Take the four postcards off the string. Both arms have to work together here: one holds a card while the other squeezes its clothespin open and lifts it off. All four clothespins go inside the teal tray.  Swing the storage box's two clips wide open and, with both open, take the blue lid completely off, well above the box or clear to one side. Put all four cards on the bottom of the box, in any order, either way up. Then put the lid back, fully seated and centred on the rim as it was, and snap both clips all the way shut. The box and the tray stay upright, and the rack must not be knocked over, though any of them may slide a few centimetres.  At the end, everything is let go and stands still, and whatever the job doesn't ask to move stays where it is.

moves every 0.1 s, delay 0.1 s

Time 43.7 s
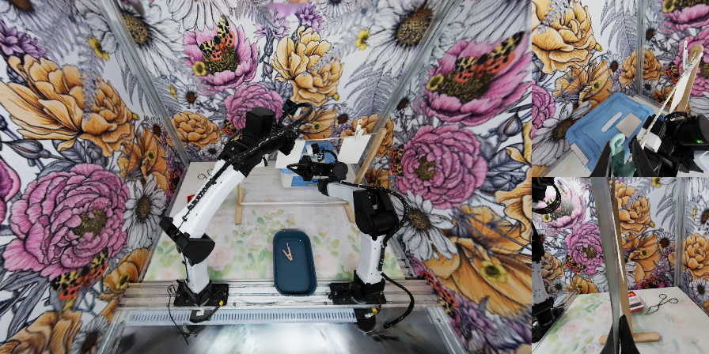C549 R524622370402483495493509599002 L530584371570521569569508428020

L503503501
L502503500
L501503500
L501503500
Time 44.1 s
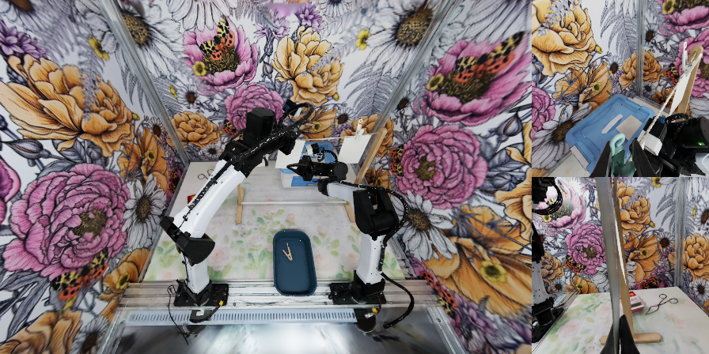C549 R524622370402483495493509599002 L531584371570519569569508428020

L500503499
L501503499
L500503499
L500503499
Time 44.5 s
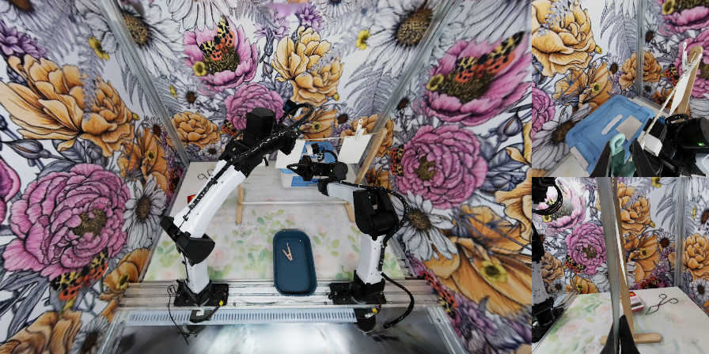C549 R524622370402483495493509599002 L531584371570519569568508428020

L500503499
L500503499
L500503499
L500503499
L500503499
L500503499
L500503499
L500503499
L500503499
L500503500
L500503500
L500503500
L500503500
L499500500499494500500
L499497501499488500500
L497492502500488500500
L496487502500490499500
L496479504501493498500
L497471507503494496500
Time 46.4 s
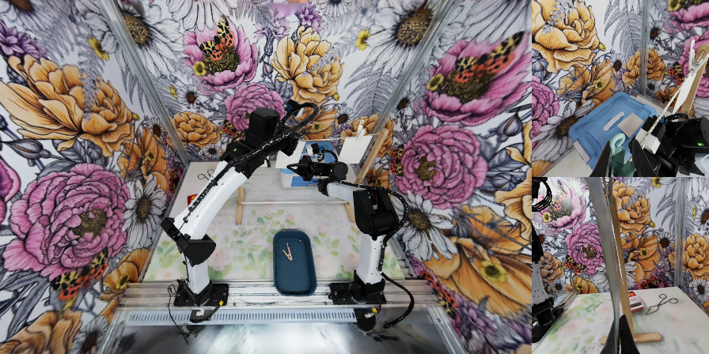C549 R524622370402483495493509599002 L531583370566522572572509431020

L497463506507495493500
L496460503510496490500
L496467502509496491500
L496470503509496491500
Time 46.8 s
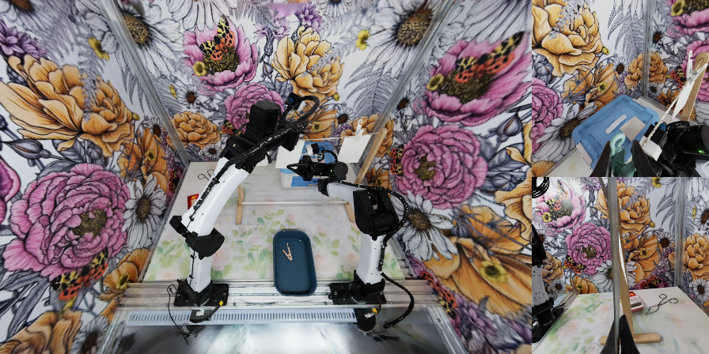C549 R524622370402483495493509599002 L531579371565521573573509432020

L496470503509496492500
L496470503509496492500
L495467501509496491500
L495467501509496491500
